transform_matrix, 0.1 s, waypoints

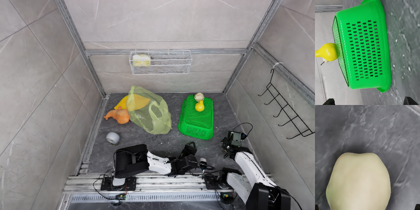R 191 -413 50, 36 -47 -81, -77 -64 3, 90. L 179 -132 105, 77 -52 -37, -30 22 -93, 68. Camera -123 76 883, 64 0 -77, -1 -100 0
right matrix: 0.524 -0.772 0.360 0.191 -0.612 -0.635 -0.471 -0.413 0.593 0.027 -0.805 0.050; gripper: 0.090
left matrix: -0.560 -0.299 0.773 0.179 -0.828 0.220 -0.515 -0.132 -0.016 -0.929 -0.371 0.105; gripper: 0.068

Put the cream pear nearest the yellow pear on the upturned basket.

right matrix: 0.515 -0.757 0.402 0.209 -0.594 -0.653 -0.469 -0.421 0.618 0.003 -0.786 0.042
left matrix: -0.557 -0.300 0.774 0.179 -0.830 0.222 -0.511 -0.133 -0.019 -0.928 -0.373 0.106
